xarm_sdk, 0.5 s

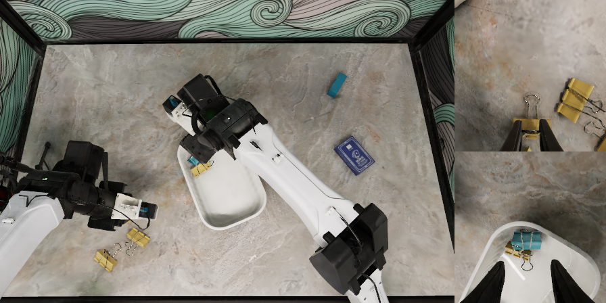R 395 68 108, 18 36 -92, 78 -61 -9, 45. L 242 229 49, -6 -31 -95, -99 16 1, 20. Camera 166 -4 753, 30 1 -95, 0 -100 -1
right.set_servo_cartesian([394.5, 67.6, 108.1, -174.2, -23.0, 49.7])
right.set_gripper_position(412)
left.set_servo_cartesian([241.7, 228.7, 49.5, 179.6, -18.4, -98.9])
left.set_gripper_position(184)

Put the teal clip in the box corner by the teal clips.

right.set_servo_cartesian([388.0, 70.1, 77.2, -175.1, -21.8, 49.4])
right.set_gripper_position(415)
left.set_servo_cartesian([240.9, 228.8, 67.0, 179.4, -18.4, -95.1])
left.set_gripper_position(331)
